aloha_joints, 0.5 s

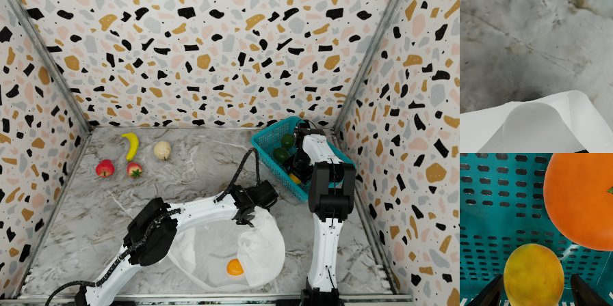R joints -3 132 109 -65 2 49, 452 -336 32, 3 -4 -100, -79 -61 1, 72. L joints -60 137 113 -44 -3 -38, 281 -169 30, 23 -30 -93, -39 -90 19, 46. Camera -121 -55 888, 63 -2 -77, -1 -100 1
[-1.053, 2.399, 1.978, -0.776, -0.054, -0.670, 0.49, -0.058, 2.305, 1.905, -1.142, 0.039, 0.862, 0.76]

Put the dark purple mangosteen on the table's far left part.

[-1.053, 2.363, 1.976, -0.783, -0.048, -0.672, 0.37, -0.058, 2.251, 1.880, -1.130, 0.039, 0.861, 0.77]
